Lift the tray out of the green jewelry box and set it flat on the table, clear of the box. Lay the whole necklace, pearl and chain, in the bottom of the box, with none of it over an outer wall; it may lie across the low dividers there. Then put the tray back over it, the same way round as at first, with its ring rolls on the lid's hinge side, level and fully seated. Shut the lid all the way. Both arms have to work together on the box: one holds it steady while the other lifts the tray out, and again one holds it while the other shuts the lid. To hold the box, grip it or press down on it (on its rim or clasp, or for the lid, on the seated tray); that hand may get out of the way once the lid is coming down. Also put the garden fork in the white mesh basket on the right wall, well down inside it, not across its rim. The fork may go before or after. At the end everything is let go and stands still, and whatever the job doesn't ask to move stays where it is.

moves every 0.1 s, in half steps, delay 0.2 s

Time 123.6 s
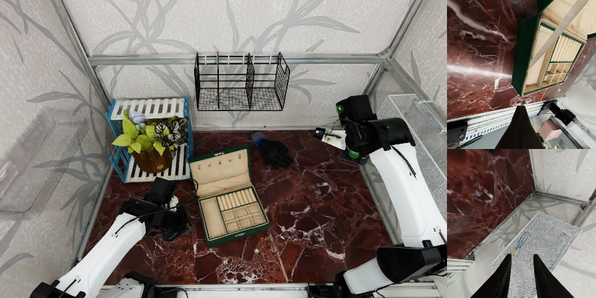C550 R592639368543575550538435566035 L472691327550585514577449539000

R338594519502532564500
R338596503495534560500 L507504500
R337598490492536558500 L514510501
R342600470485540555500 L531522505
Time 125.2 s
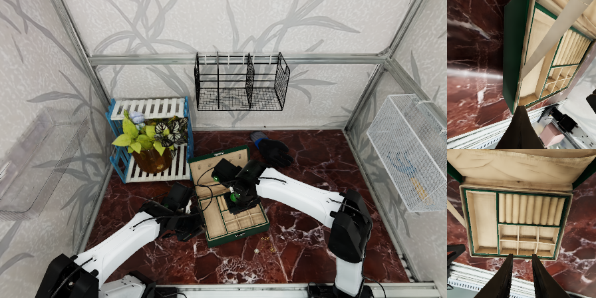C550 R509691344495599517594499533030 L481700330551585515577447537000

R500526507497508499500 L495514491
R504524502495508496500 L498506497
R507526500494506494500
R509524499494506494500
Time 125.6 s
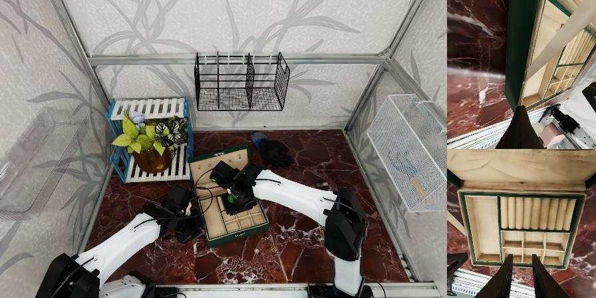C550 R507693345492598517595502532030 L481702329550585513577449537000

R509524499496506493500
R509522499496504493500
R509514499497504495500
R507506500
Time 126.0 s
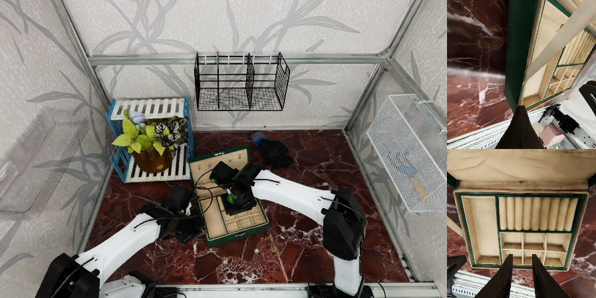C550 R507695345494599516595501530030 L481701329550585514577448537000

R504500500
hold
hold
hold
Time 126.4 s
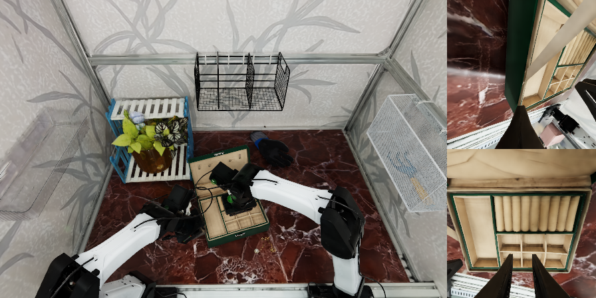C550 R508696345495599515596500529030 L481701329550585514577448537000

R500508500 L500502500
R500516500 L500504500
R498534501 L500506500
R493548504 L500508500
R491550505 L501508502
R488548507 L501508502
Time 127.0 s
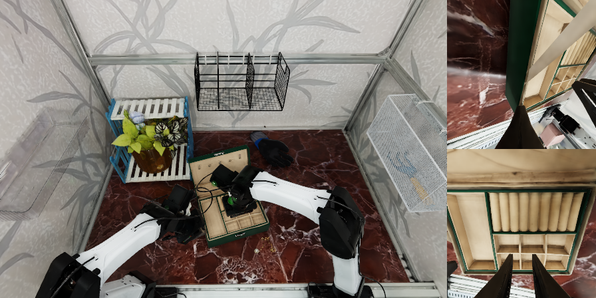C550 R509700344497599514596499529030 L481702328550586513577449538000

R486530508505500504500 L502508503
R486518508506500506500 L502508503
R488506507505500504500 L502508503
R490502506 L502508503
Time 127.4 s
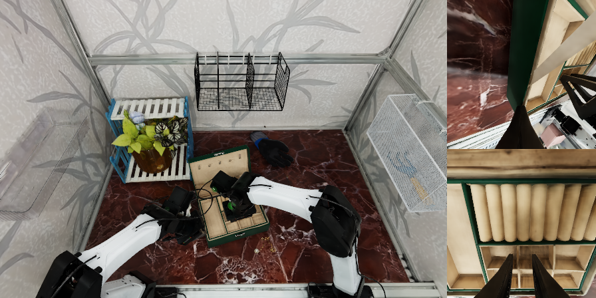C550 R509707344497599514596499528030 L481704328550586513577449538000

R491498505 L502506503
R493498504 L502508503
R493500504 L502508503
R493498504 L502508503
R493500504503498501470 L502508503
R495498503501500502470 L502508503
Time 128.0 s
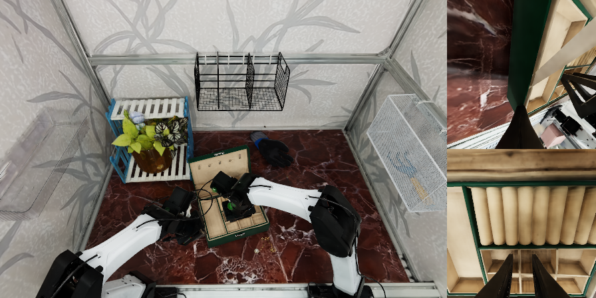C550 R508707345496599515596500528030 L481704328550586513577449538000

R495498503501500502489 L502508503
L501506502
L501506502
L501506502
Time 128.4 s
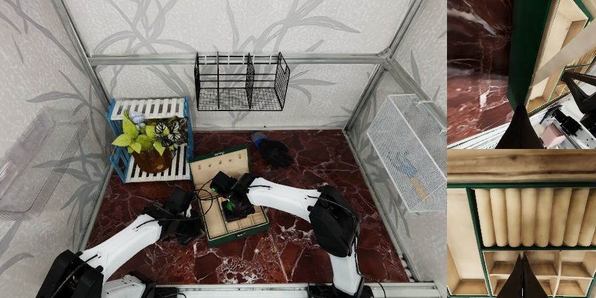C550 R508708345496599515596500528002 L481704328550585513577449538000

L501506502
L501506502
L501506502
L501506502
L501506502
L501506502
L501506502
L501506502
L501506502
L501506502
L501506502
L501506502
L501506502
R500490500 L501506502
R500484500 L501506502
R500464500 L501506502
R500446500 L501506502
R502434499 L501506502
R503428498 L501506502
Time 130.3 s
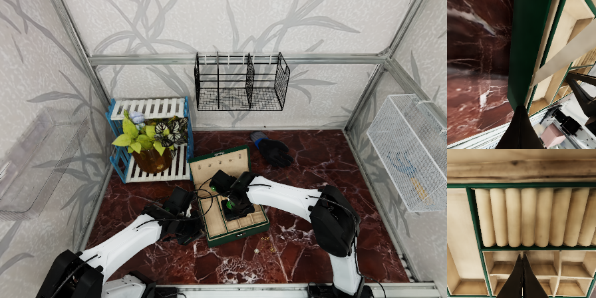C550 R507704345496599514596499528002 L481704328550585513577449538000

R503438498 L501506502
R505446497 L501508502
R509464495 L501506502
R509474492 L501506502
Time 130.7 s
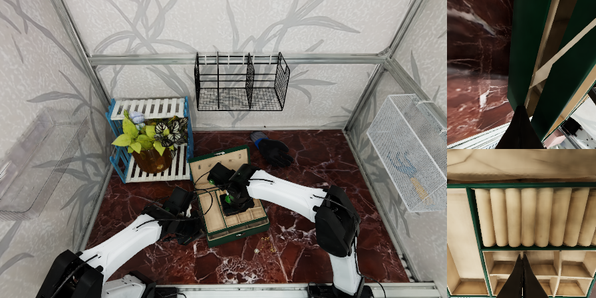C550 R506697346496599515596500528002 L481704328550585513577449538000

R507478496 L501506502
R503478498 L501506502
R502478499 L501506502
R500476500505500504498 L501506502
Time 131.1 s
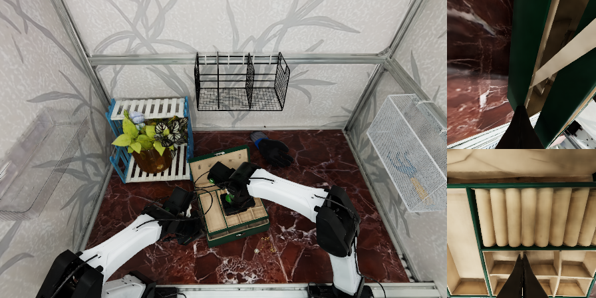C550 R507696345498599513596499528002 L481704328550585513577449538000

R500478500505500504498 L501506502
R500480500 L501508502
R501488502 L501506502
L501506502
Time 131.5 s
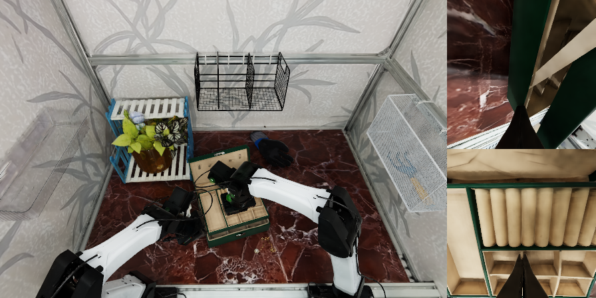C550 R507694345496599515596500528002 L481704328550585513577449538000

L501506502
R500504500 L501506502
R500504500 L501506502
R500504500 L501506502
R500504500 L501506502
R500504500 L501506502
R500504500 L501506502
L501506502
L501506502
R516504504 L501506502
R535504510 L501506502
R580506519 L498494501
R620504533 L496482500
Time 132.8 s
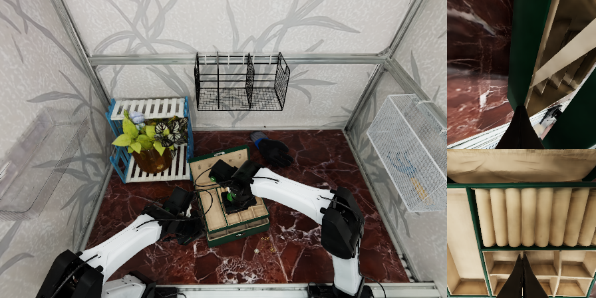C550 R508694345496599515596500528002 L481704328550585513577449538000

R647498543 L499456498504506502514
R647496547503492505498 L501432497505512504507
R640500544501488506498 L525424499514534508506
R636506540501484506498 L546434496521552513500
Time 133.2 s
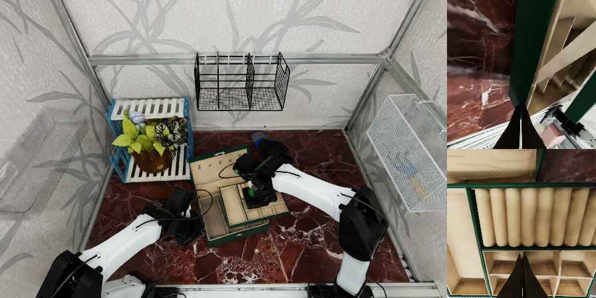C550 R532694352499599515598498522002 L480702328549587512578451538009

R635510538499482505498 L561460486524568521505
R636510537500480504498 L565480486527574526500
R613526532501480506498 L567482492529578527506
R588544525501480506498 L568478498534580527500
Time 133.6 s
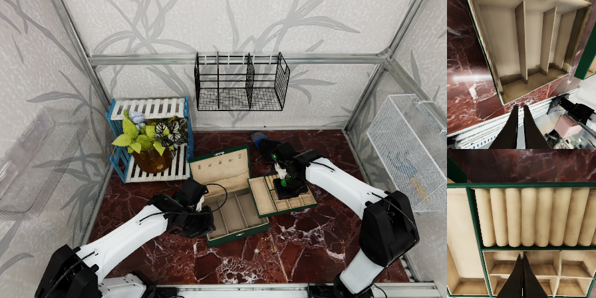C550 R558695360499599515598498520002 L491694326546589506588454507010

R542572513501480506498 L569476500534580527506
R507592508501480506499 L569476500534582527500
R487596505501484509498 L567482496534582527511
R484592509501488509498 L564488495534582527509
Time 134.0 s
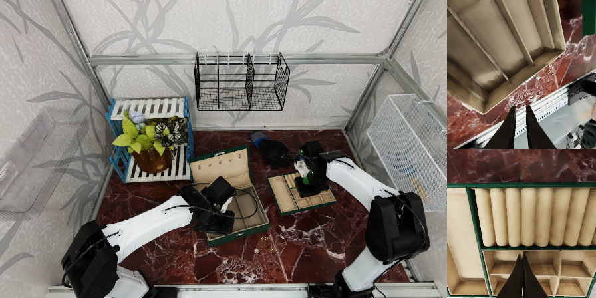C550 R572702362500599515597497523002 L505692325536593502587467464018

R485570511502490508498 L565510486531584526515
R484550512504492507498 L566528478531584526511
R486534508504492507498 L563548473527580524508
R488528502501494506498 L561558474528574521500
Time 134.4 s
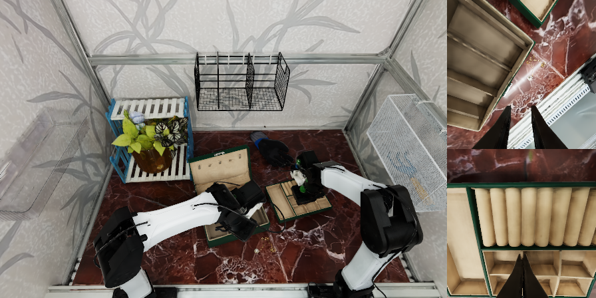C550 R572713362499599515597497525002 L517694321525597502567484427036

R489524497499494505498 L547556489521554513500
R490522494497494506498 L538550501518538503500
R491522492494494506524 L526532513512520498500
R490524490494494506524 L515524514510510497500
